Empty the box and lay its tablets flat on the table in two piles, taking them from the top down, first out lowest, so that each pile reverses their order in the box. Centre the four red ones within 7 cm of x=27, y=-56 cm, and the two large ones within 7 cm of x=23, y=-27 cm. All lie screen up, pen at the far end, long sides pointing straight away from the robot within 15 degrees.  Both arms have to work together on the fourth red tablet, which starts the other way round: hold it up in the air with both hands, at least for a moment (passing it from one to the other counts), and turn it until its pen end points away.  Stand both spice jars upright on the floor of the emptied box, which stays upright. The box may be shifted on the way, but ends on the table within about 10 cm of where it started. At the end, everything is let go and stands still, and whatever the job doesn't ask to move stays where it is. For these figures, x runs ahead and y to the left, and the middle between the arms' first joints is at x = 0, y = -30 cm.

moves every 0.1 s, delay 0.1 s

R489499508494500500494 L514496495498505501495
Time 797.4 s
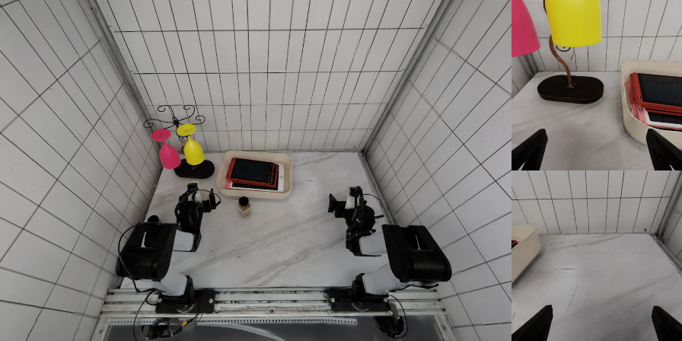C551 R594691373500525597600501500093 L441687379494520598600501506092

R478499516488501501494 L528493490495510501495
R474496520487501501500 L533491488494511501500
R474498521484503502493 L538493486492513502495
R477509518479505502493 L539500485489514503495
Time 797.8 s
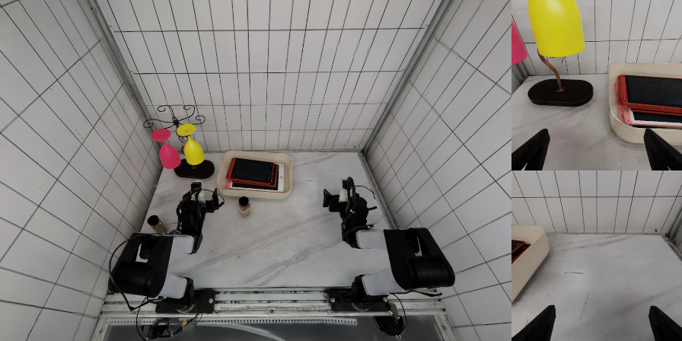C551 R586688380498532595600501502085 L450682376502521598600501498086

R478512515479505501500 L537502487488513503500
R476512515479504501494 L539498488489514503500
R476517515476505501494 L540497487489515503500
R478518513478504501500 L537498487490514503500
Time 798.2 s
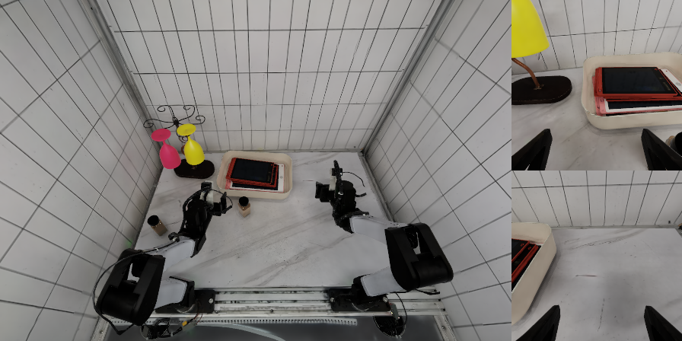C551 R578687386498545589600502501077 L460681372513529595599502485083

R476514514478504501493 L539499486490514503500
R475514513477504501493 L541500485490515503500
R476513512479504500500 L538500486491514503500
R474511512478504500493 L537504486491514503500
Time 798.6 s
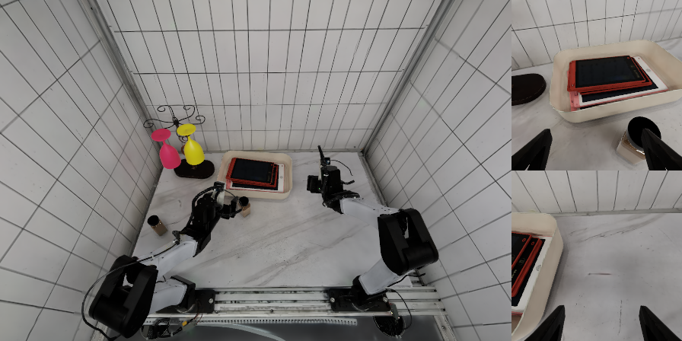C551 R569687394498560580600503500069 L473681368526538589596503471083

R474513510477504500493 L538508485492515502500
R477512509479504500500 L534509487493514502500
R475513508478504500494 L523508492494509501500
R477514505478504500494 L511502497497505501500
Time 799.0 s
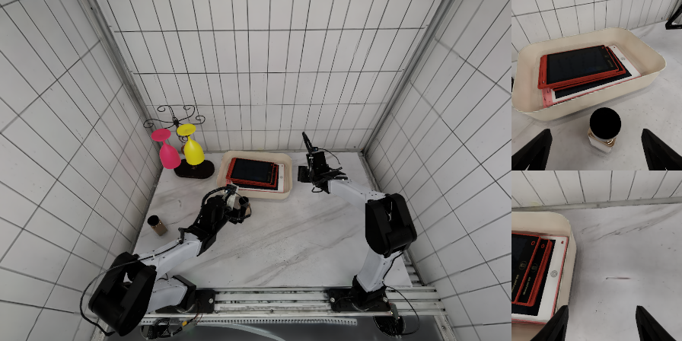C551 R559687402498572569600504498061 L484684364537545581591502458083

R476512506479503500500 L506497500
R485513498483502499500 L505495502
R487513494484502499493 L505494502
R488512494485501499493 L505494502
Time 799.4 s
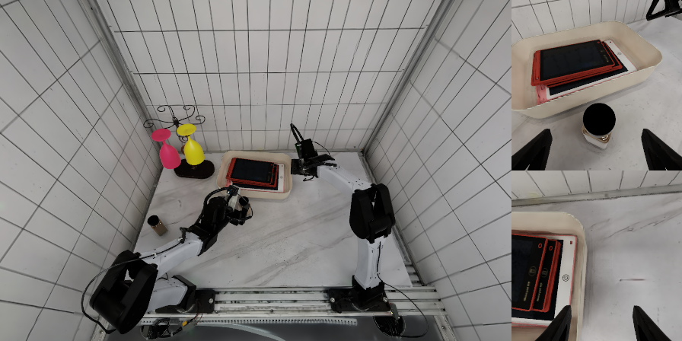C551 R553687407500582557600504495054 L484685363538547580590502456083

R486509499487501500500 L505494502
R486508498488501500500 L505494502
R489510495489501500500 L505494502
R490510494490501500500 L504495501
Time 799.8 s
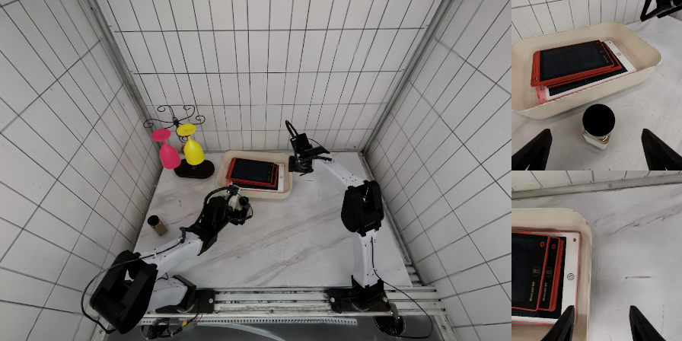C551 R549687409500586551600504494051 L485685363538547580590502456083

R490510494490501500500 L503499500
R489508496491500500500 L502502499
R489508497491500500500
R492509494492500499500
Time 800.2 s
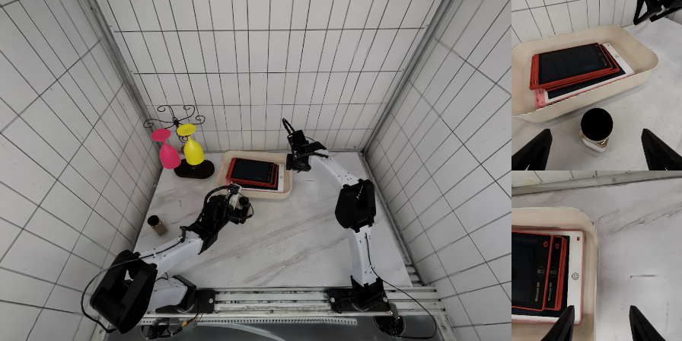C551 R547687411500588547600504493051 L486684364539546580589501455083

R495510492493500499500
R497510490494500499500
R496508492496500499500
R496508494497500500500
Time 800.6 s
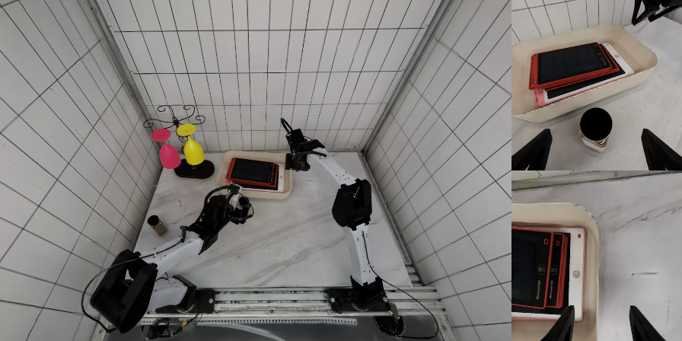C551 R547688410500590544600503493051 L486684364539546579589502455083

R496507495497500500500
R496507495497500500500
R496507495497500500500
R496507495497500500500
R496507495497500500500
R497507495
R497506496
R499505498
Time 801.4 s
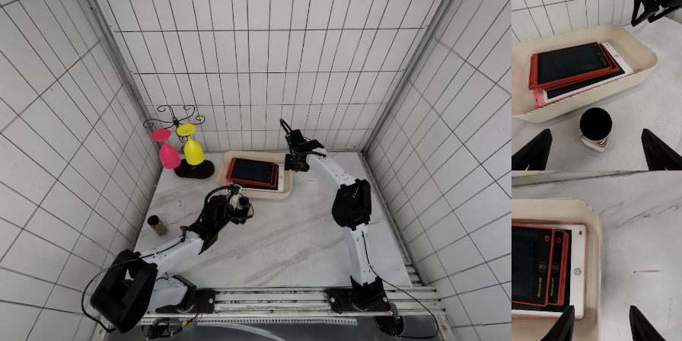C551 R546688409499591542600504493051 L486684364539546579589502455083

R500505499
R500504499
R500504500
R500503500
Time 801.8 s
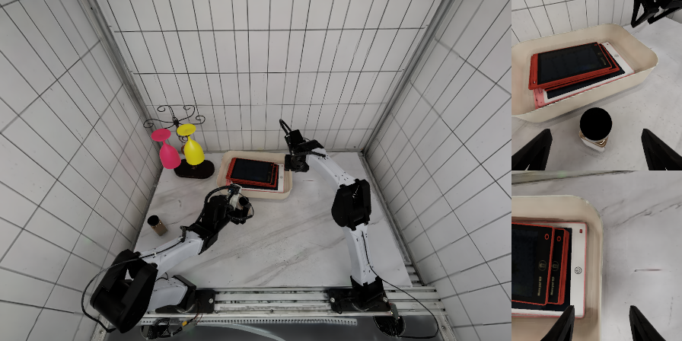C551 R545689409499591542600504493051 L486684363539546579589502455083

R500503500
R500502500
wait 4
R499512502498501500500 L503512508
R498523504497500500500 L507524515
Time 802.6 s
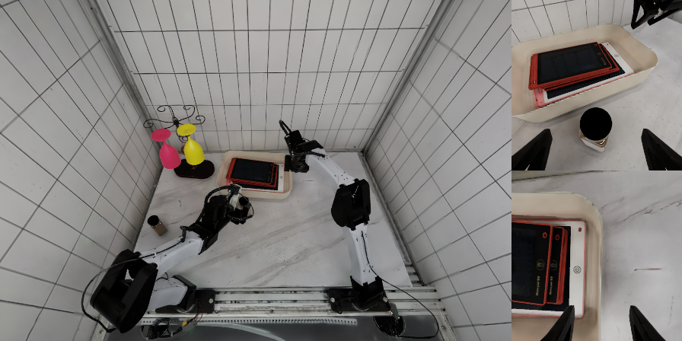C551 R545690409500591541600503493051 L486685364539547579589502455083

R498524504497500500500 L508525516
R498528505496500500494 L509521520503500498500
R498528507497500501494 L510515523506500496500
R498522507 L509511522506499496500
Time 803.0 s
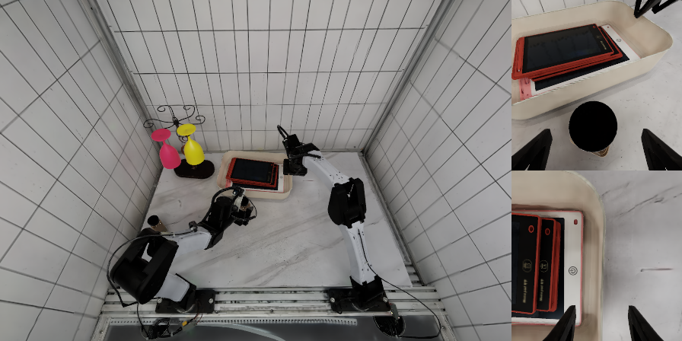C551 R545699409501594535600502493045 L489698368539552576589501454083

R499519506499500501494 L506500515506499496481
R501515505501501501494 L504487510508499496481
R502517505501501501492 L502483509507499496460
R503521503501501501495 L500488506505499497460
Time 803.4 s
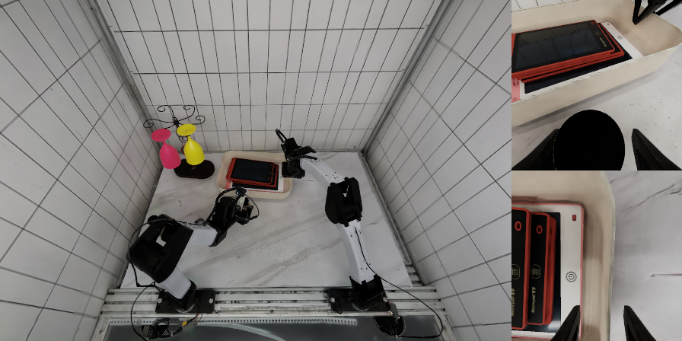C551 R544704410500594534600502493039 L490701370539551577589501454058

R503517502501501500463 L495479498504499498460
R503512502501501500465 L491466491504499498460
R503505503501501500485 L490460487504499498460
R502503502 L477467491504495498490
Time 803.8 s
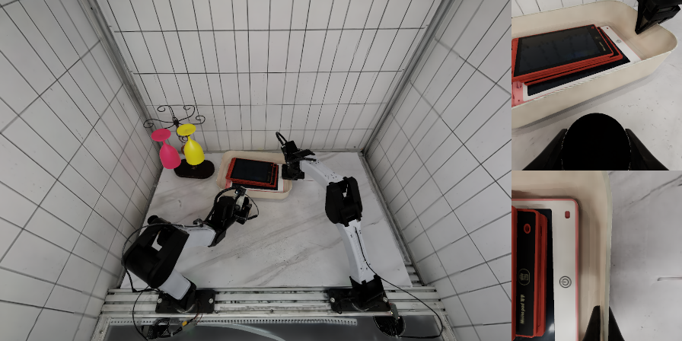C551 R544708410500594534600503492003 L490694369540548578589501454051

R502504502 L463487495501490499490
R502504502 L458504497499488501490
R504503494499499499498 L453507497499486501490
R506503485498498499498 L454499498501485499490
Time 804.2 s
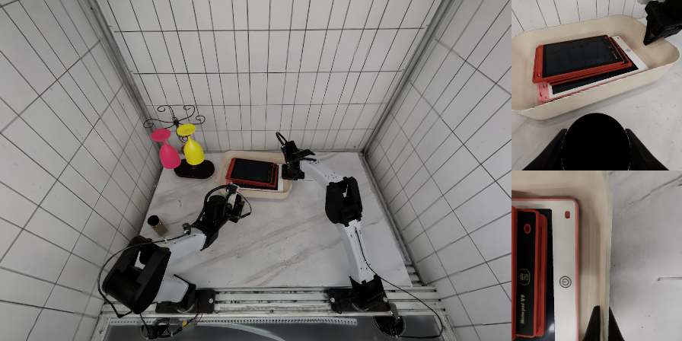C551 R544708410500594534600503492002 L481692368534549580592501460051

R508503480497498498498 L457492501504486498490
R509505473495498497498 L455490503505485498490
R511507468493497496499 L454492502504484499490
R512509465491496495499 L457494501504485499490
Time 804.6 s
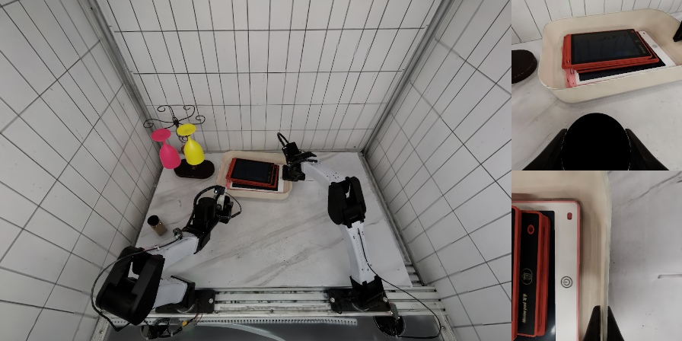C551 R544708409498593536599506491002 L468692368524550583596502472051

R513512460489495494499 L455493500504485499490
R513516456487495493499 L453494500504484499490
R513518454486494493499 L456494500504485499490
R511518459486494493499 L457494500504486499490
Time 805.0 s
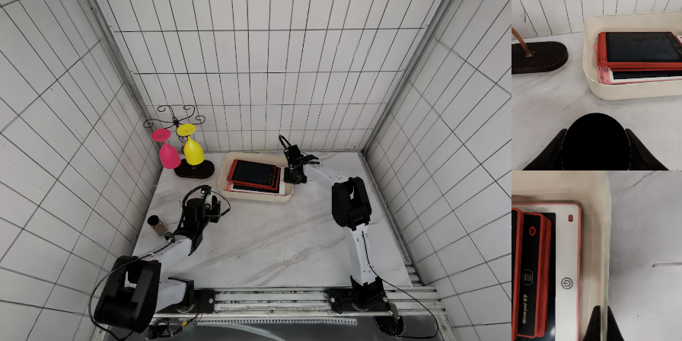C551 R546708405498593537599506490002 L454693368511550586599502486051

R510517463486494493499 L456494499504485499490
R509517466487494493499 L458494499504486499490
R508515469488494494499 L457493499504486499490
R507514473489495494499 L456494499504486500490
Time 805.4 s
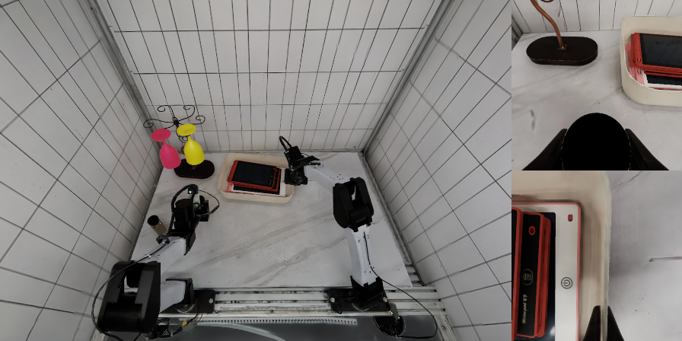C551 R546708404499593537599506490002 L441693368498550587600502501051

R507513475490495495499 L460494499504487500490
R504507486494496496535 L475500499504492500490
R502502496499497498535 L489506500504496500490
R502486498499498498532 L496509501505498500490
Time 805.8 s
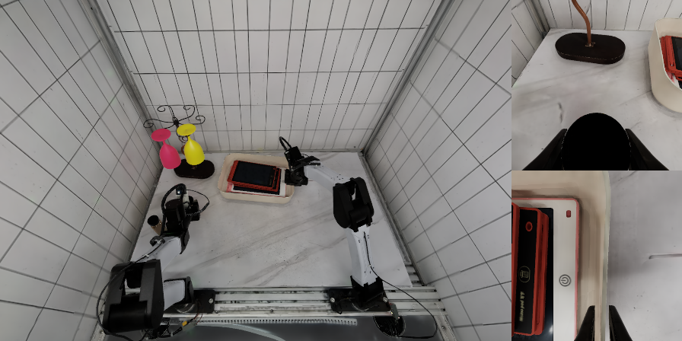C551 R547709402500594534599504491035 L430695367488551585599502513051

R501470501501498499509 L497506501505499500490
R501456501 L496499503507499500490
R501464500 L496491505509499500490
R489473500503498498500 L496493505509499501490
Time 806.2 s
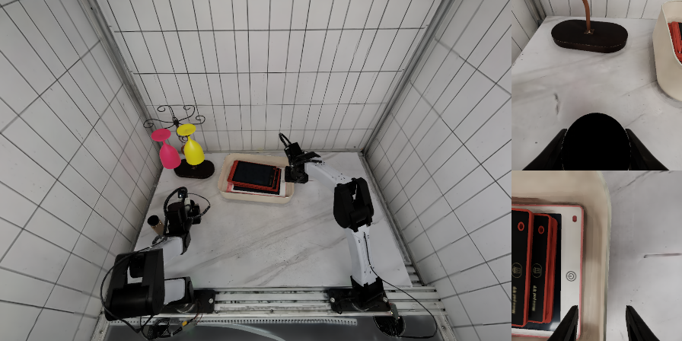C551 R546702403499594535599504491043 L430700367488553584599502513051

R476480501505499497500 L496497503508498501490
R475484502506499497500 L496497502507498501490
R470488506507500497493 L496494501506498501490
R472494508507502496493 L496494500505498500490
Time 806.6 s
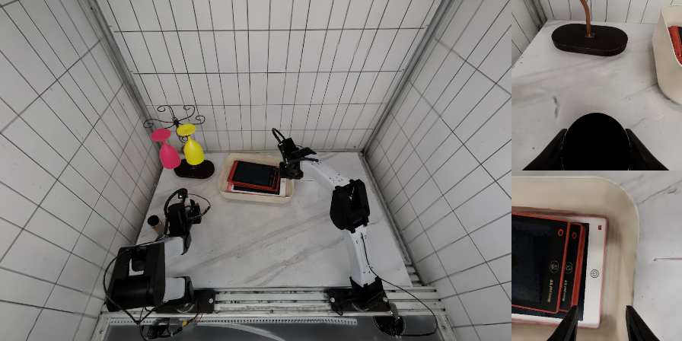C551 R538695404498592540600505494042 L430700368488550586599501513051

R482496510506503496495 L496494500504499500490
R478494509507503496500 L496494500504499500518
R478490508508503496500 L496494500504499500518
R480489510508503497500 L497494500504498501517
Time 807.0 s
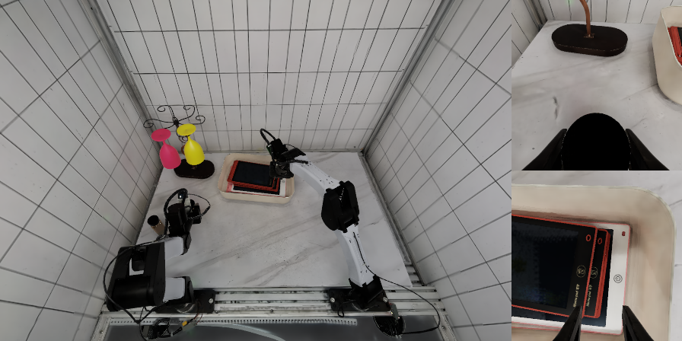C551 R528694406499589545600503495037 L430700368488550586599501513059

R489493505506503497500 L497488495503498501505
R501497503503503497500 L498484491
R509499503501503497500 L498482488
R509499503501503497500 L499488488
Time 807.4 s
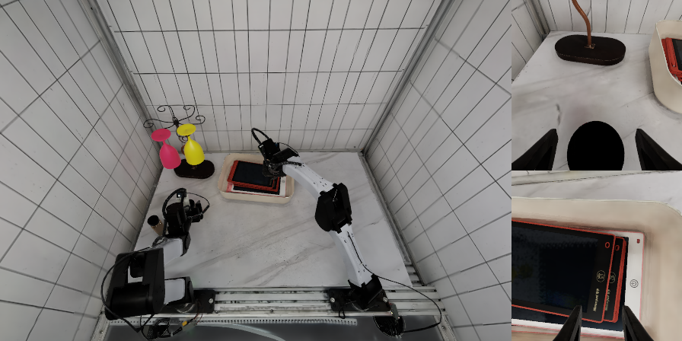C551 R522692407500587549600503495037 L430693368488544589599501513072

R508498504501503497500 L499497488496499499500
R508499504501503498500 L499500490495499499500
R507498504502502498500 L498497492497499499500
R508499503502502498500 L497494493
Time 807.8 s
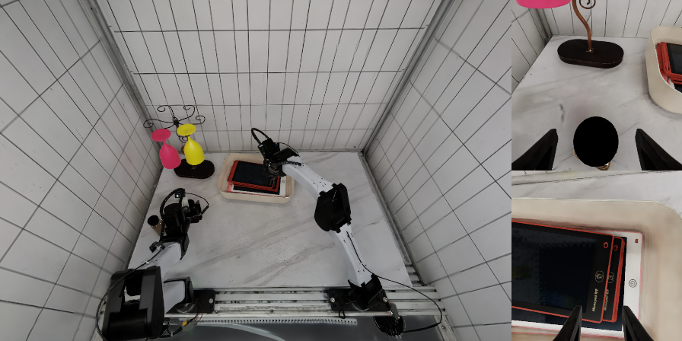C551 R522692407501587549600503494037 L430691365488546588599501513072

R508499503501502498500 L498493494
R508499503501502498500 L498493495
R507498503502502498500 L498495496
R507498503502502498500 L498498497
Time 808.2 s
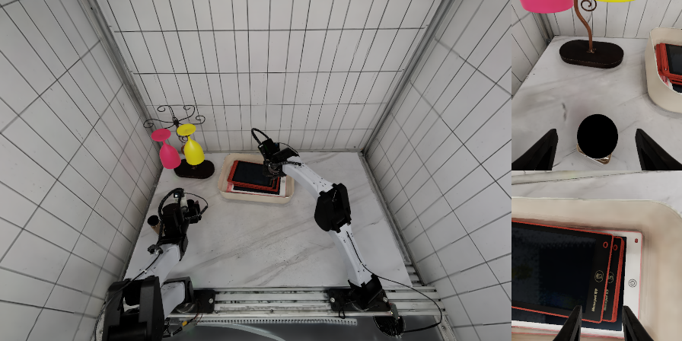C551 R522692407501587549600502494037 L430689364488546588599501513072

R507498503502502498500 L498499498
R507498503 L498499499
R507498503 L498498499
R506499503 L498497500
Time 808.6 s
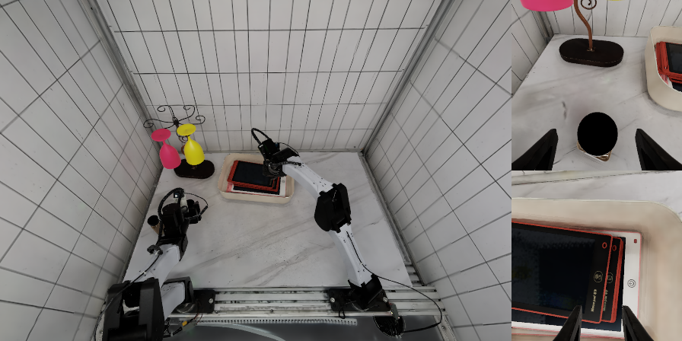C551 R523693407502587549600502494037 L430690363488547588599501513072

R505498502 L498497500
R503496502 L498497500
R502495502 L498497500
R502494502 L498497499
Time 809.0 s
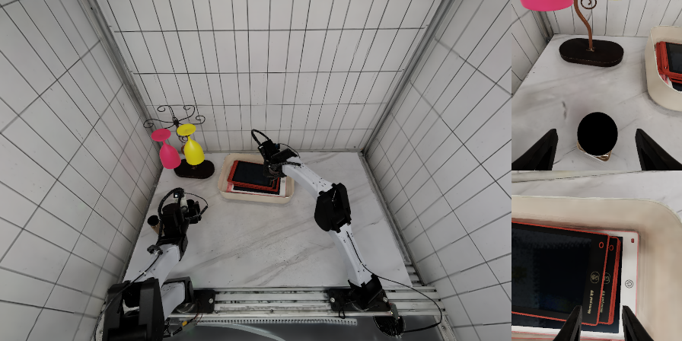C551 R523694407503587549600500493037 L430690363488547588599501513072

R502494502 L498497499
R502494502 L499498499
R501494502
R501494502
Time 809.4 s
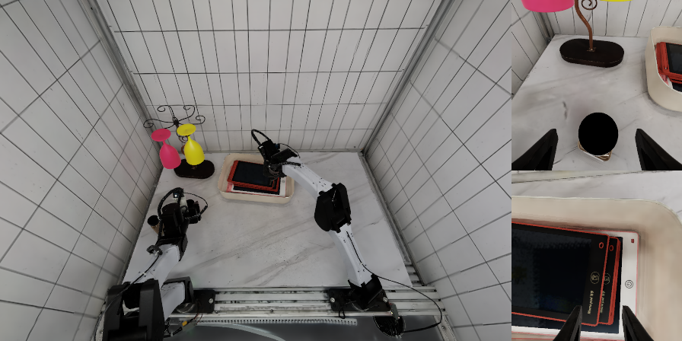C551 R523694407504587549600500493037 L430689363488547588599501513072

R501494502
R502494502
R502494502
R501494501
R500494501
R501494501
R501494501
R501494501
R501494501
R501494501
R501494501
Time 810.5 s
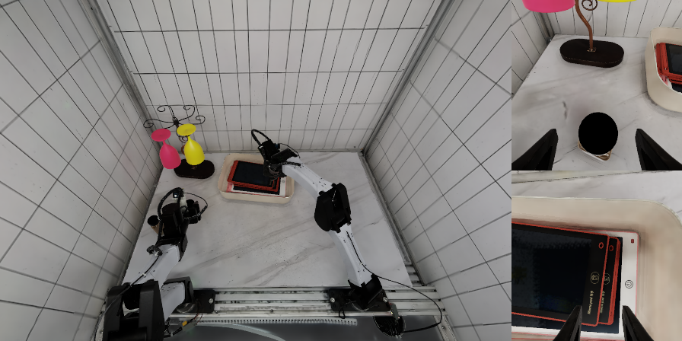C551 R523694407504587550600500493037 L430689363488547588599501513072

R500494502 L508499512496501500500
R500494503 L518499524493502500500
R500494503 L523499533490503500500
R499494504 L526503533488503500500
R499495505502501501500 L523507530486501501500
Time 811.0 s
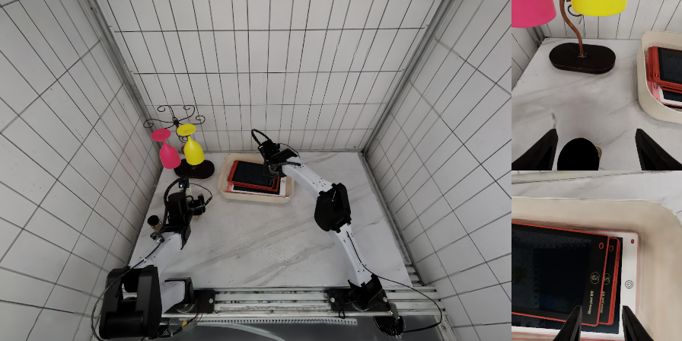C551 R523693408503587550600500493037 L435686372491550586600501510072

R499496505 L523509527485501501500
R500499504 L523511527484502501500
R499500504501501500500 L522512526484502501500
R499500505 L523513525484502501500
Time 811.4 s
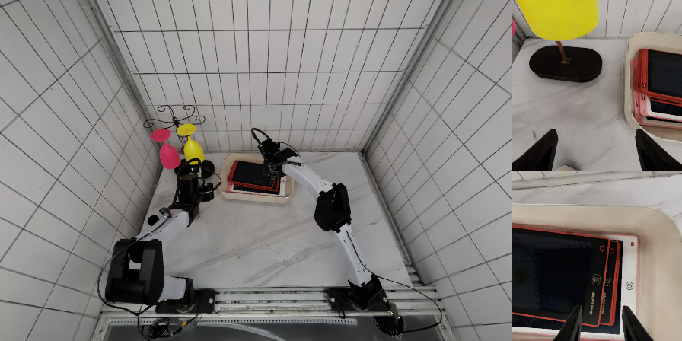C551 R523692408503586551600501492037 L443684384494559581600502506072

R500502505 L525515525483502501500
R500504505501501499500 L525515525483502501500
R501506503 L524516524483503501500
R500507503 L524518523482503501500
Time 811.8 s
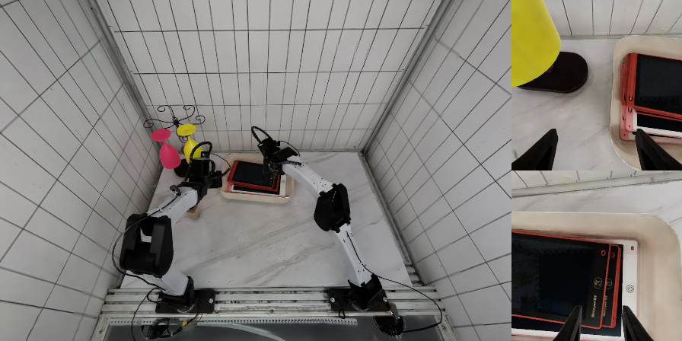C551 R523690409503585553600501492037 L453682398498568573600502502072

R500507504 L525520523481503501500
R500507505500501499500 L526521522481504501500
R500506504 L527524520481504501500
R500505503 L527526518481504501500
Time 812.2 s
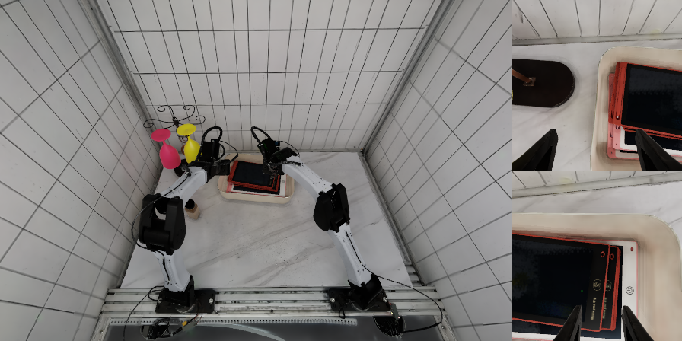C551 R523691410504585553600501491037 L460682410499575566600502499072

R500504502 L526527516481504501500
R500504502 L519527506483504501500
R500504502 L516530501484504501500
R500504502 L513531498485503501500
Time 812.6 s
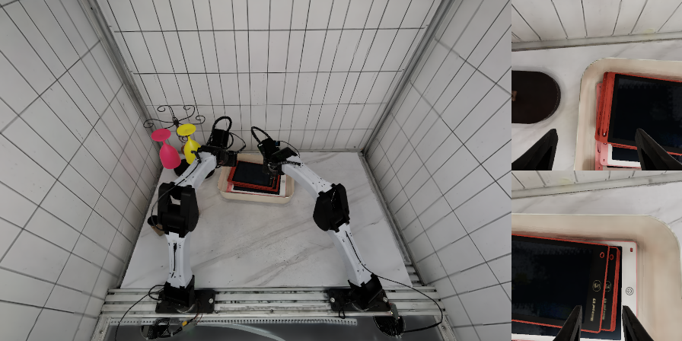C551 R523691410504584553600501491037 L466683418501581559600502496072

R500504502 L514530502486503501500
R500504502 L514530500487503501500
R500504502 L513529498488503501500
R500504501 L511527496489503501500
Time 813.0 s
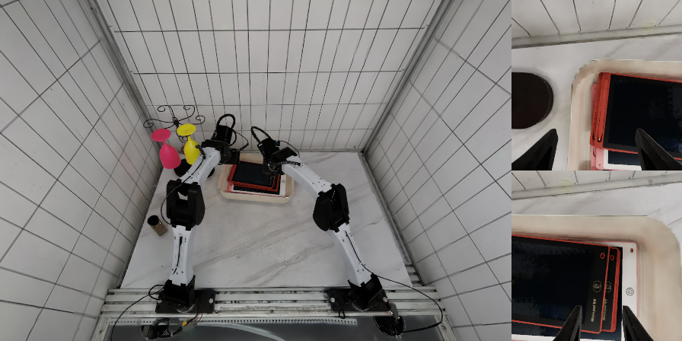C551 R523691410504584554600501491037 L469686421502584554600501495072

R500504500 L510525496490502501500
R500504500 L510525497491502501500
R500504500 L510525497491502501500
R501504500 L509525497491503501500
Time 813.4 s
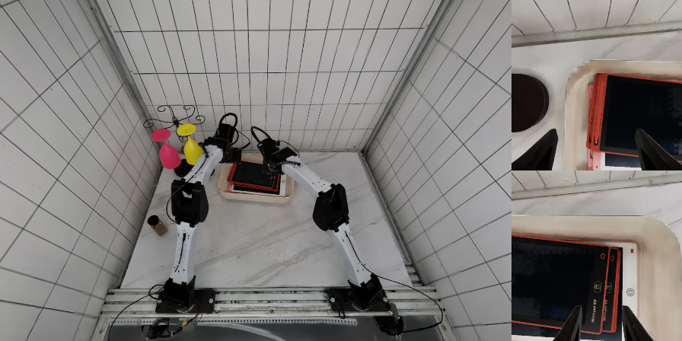C551 R523691411504584554600501491037 L470687423502586551600501494072

R501504500 L508524495491502501500
R501504500 L506524492492502501500
R501504500 L505523491492502501500
R501504500 L505522491493502501500
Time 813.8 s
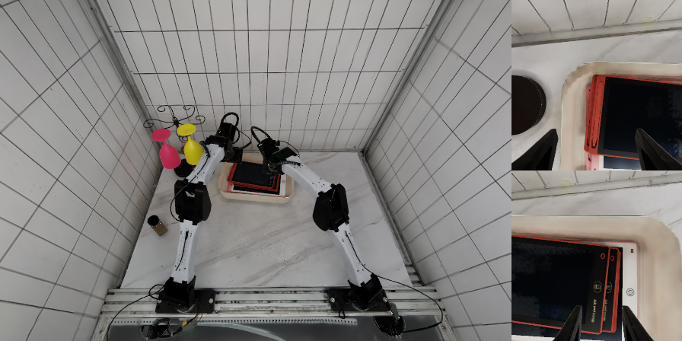C551 R523691411504584554600501491037 L471688424502587549600501493072

R500504500 L505522492493502501500
R500503500 L505521493494502500500
L506521493494502500500
L505520494494502501500
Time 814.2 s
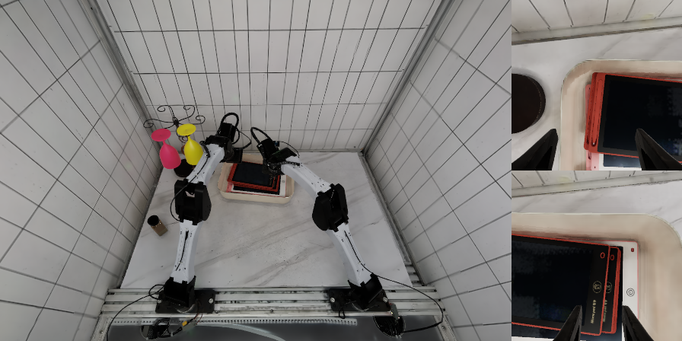C551 R523692411505585553600500491037 L471688424502588548600501493072

L505521494494501501500
L505521494494501501500
L505521494495501501500
L505521495495502501500
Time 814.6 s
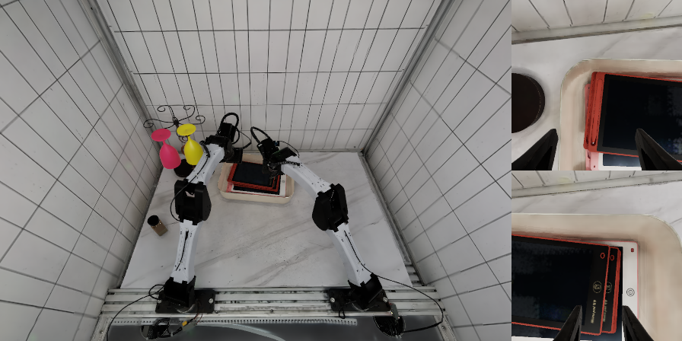C551 R523692411505585553600500491037 L471688423503588548600501493072

L505520495495502501500
L505520495495502501500
L505521495495502501500
L505521495495502501500
L505521495495502501500
L505521495495502501500
L505521495495502501500
L505520495495501501500
L503518495495501501500
L502511497497501500500
L500505497
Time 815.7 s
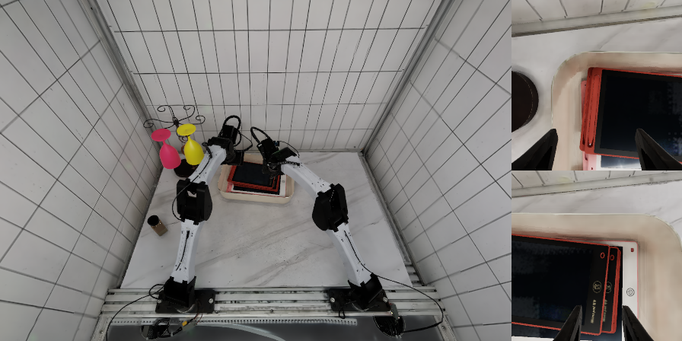C551 R523692411505585553600500491037 L473692423503589545600501492072

L499503498
L499502498
hold
hold
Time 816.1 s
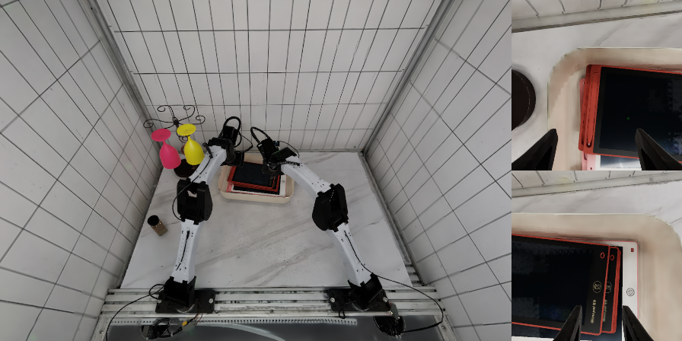C551 R523692411505585553600500491037 L473693422503590544600501491072

R504513507499500501500 L501512505
R508526513497500501500 L504524511
R507528514497500501500 L505526512
R504528510497499501500 L504529508
R498522504499498502500 L503520506
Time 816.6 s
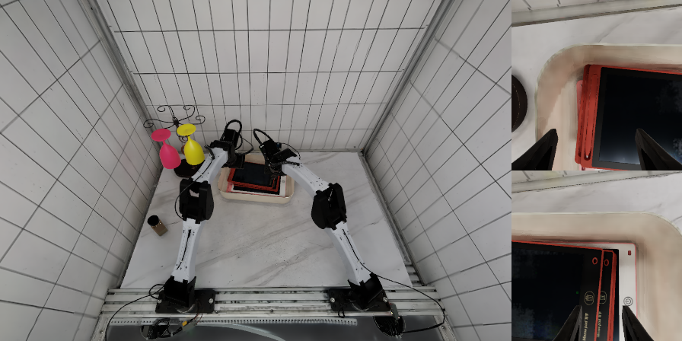C551 R526699414507586550599499488037 L473701424503591542600501491072

R494518502501497503500 L502514506503500500500
R491522499500496502500 L502516506503500500500
R492519497499496502500 L501516503502500500500
R492516497499496502500 L501518500500500500500
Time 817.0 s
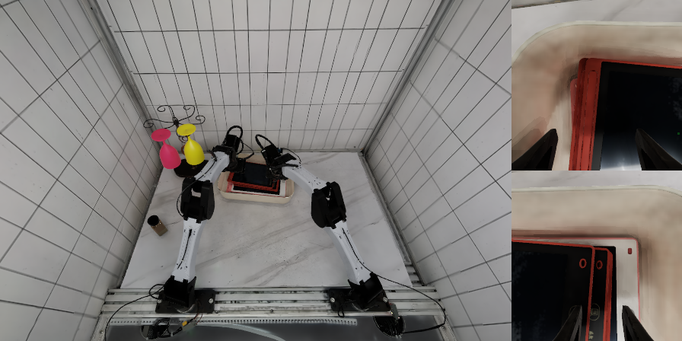C551 R528708414508587549599498487037 L474708424502591541600501491072

R494521493497496501500 L500520497498500501500
R496525490495496500500 L499524493496500501500
R497526487494496504500 L498526490494500500500
R498528484493496507500 L497526488493500499500
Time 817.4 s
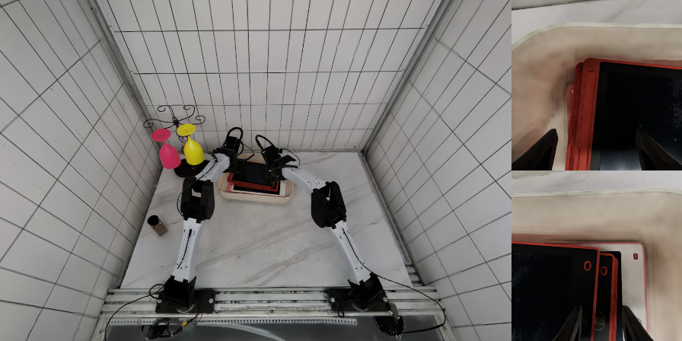C551 R527709416507585551599501487037 L475710425504590544600500491072

R499529483493496510500 L497528486491500498500
R497529482492496513500 L495529485490499497500
R485526483492494512500 L506527483491501497500
R475522483492492510500 L516525482491503497500
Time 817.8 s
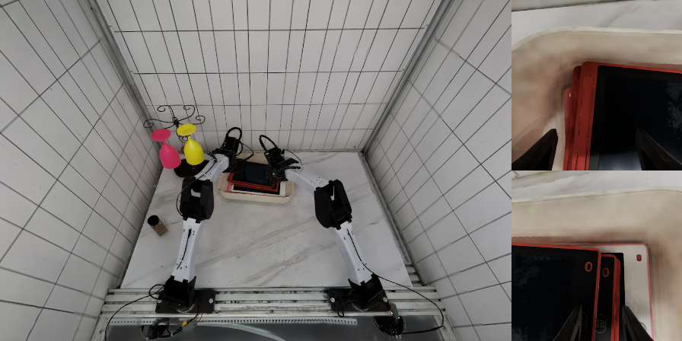C551 R527709416497584554599511487037 L475710426508589545599495491072

R468520482492491508500 L525523480491505497500
R462517483493491508500 L533522479491506496500
R456515484495490509500 L538521479492507495500
R453512485496489509500 L545520478492509493500
